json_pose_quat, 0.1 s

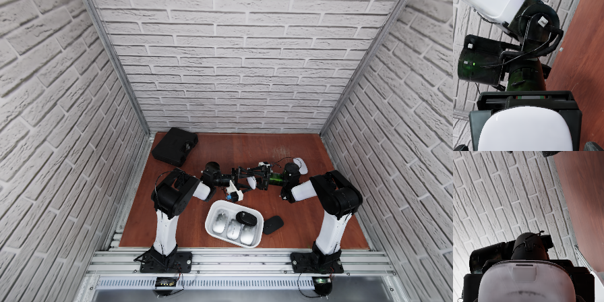R 337 -44 144, 18 98 -4, -33 2 -95, 55. L 298 -42 158, -4 -100 -1, -32 2 -95, 79. Camera -111 83 882, 63 -2 -78, 0 -100 2
{"right": {"position": [0.337, -0.044, 0.144], "rotation": [0.690, -0.698, 0.183, 0.051], "gripper": 0.055}, "left": {"position": [0.298, -0.042, 0.158], "rotation": [0.130, 0.102, -0.702, 0.693], "gripper": 0.079}}

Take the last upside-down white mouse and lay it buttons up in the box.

{"right": {"gripper": 0.040}, "left": {"rotation": [0.131, 0.101, -0.702, 0.693], "gripper": 0.040}}
